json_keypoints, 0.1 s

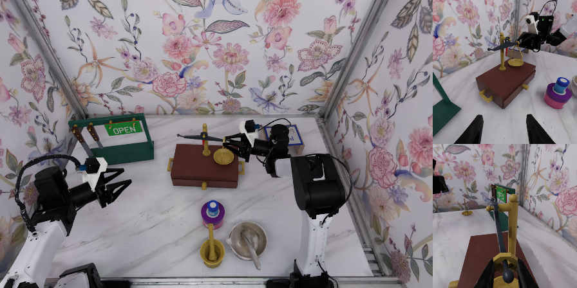R 443 -94 176, 24 97 -1, 97 -24 0, 25. L 276 224 211, 60 -78 -18, -79 -61 1, 48. Camera -144 -53 865, 64 0 -77, -1 -100 0
{"right": {"points": [413.5, -210.5, 177.7, 421.1, -88.7, 176.3, 464.5, -99.6, 176.4]}, "left": {"points": [203.6, 317.8, 232.5, 248.7, 203.6, 211.3, 302.3, 244.9, 210.5]}}

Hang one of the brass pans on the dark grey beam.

{"right": {"points": [411.5, -210.4, 175.8, 409.6, -86.2, 173.6, 472.2, -102.0, 173.4]}, "left": {"points": [203.6, 317.8, 232.4, 248.7, 203.5, 211.2, 302.2, 244.8, 210.2]}}
